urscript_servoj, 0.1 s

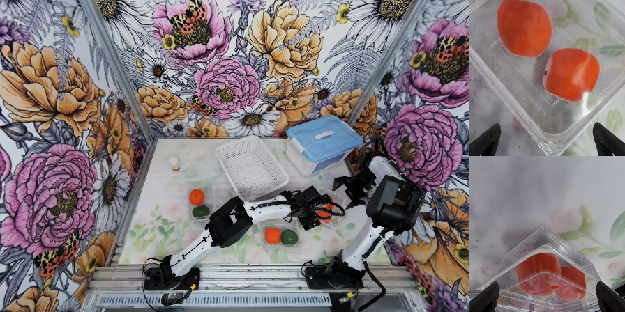R joints -25 112 85 -75 -11 48, 300 -410 84, -10 24 -97, -96 -27 3, 94. L joints -65 140 114 -28 5 6, 240 -258 49, 17 -56 -81, -96 -29 -1, 93. Camera -120 74 891, 64 0 -77, 0 -100 0
servoj([-0.4318, 1.9576, 1.4894, -1.3074, -0.1835, 0.8310]) # right
rq_move(0) # right
servoj([-1.1357, 2.4450, 1.9905, -0.4916, 0.0834, 0.1066]) # left
rq_move(2) # left

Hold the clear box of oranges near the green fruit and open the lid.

servoj([-0.4227, 1.9401, 1.4397, -1.2497, -0.1897, 0.8525]) # right
servoj([-1.1395, 2.4839, 2.0239, -0.4611, 0.1059, 0.1187]) # left
rq_move(0) # left
